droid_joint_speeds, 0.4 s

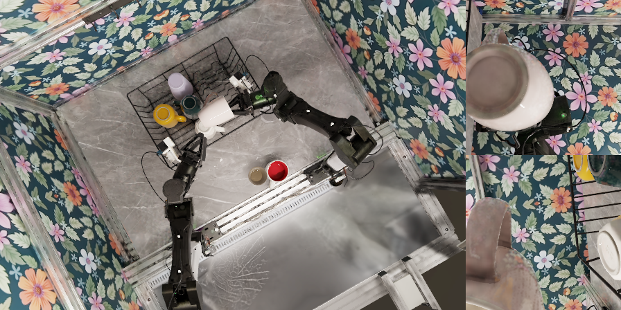R joints 19 97 53 31 -58 85, 365 -36 217, 22 97 -12, -13 -9 -99, 7. L joints -22 65 35 30 31 -91, 308 84 286, 59 -81 -1, 1 -1 100, 95. Camera 170 44 1216, 5 -2 -100, -48 -87 0

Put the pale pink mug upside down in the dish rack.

[0.00, 0.01, 0.01, -0.01, 0.00, 0.00, 1.00, 0.00, 0.00, 0.00, 0.00, 0.01, 0.00, 0.00]
